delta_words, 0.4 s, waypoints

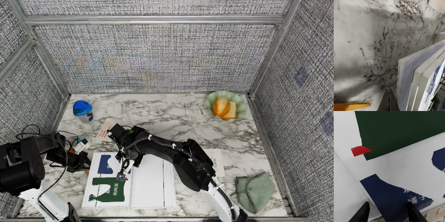R -175 830 389, -24 97 7, -93 -25 28, 54. L -349 858 373, 64 77 1, 77 -64 3, 0. Camera 888, 0 77 64, 100 0 0

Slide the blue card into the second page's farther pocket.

R right 26 up 18 near 17 tipright 1 close 7 L right 0 tipaway 0
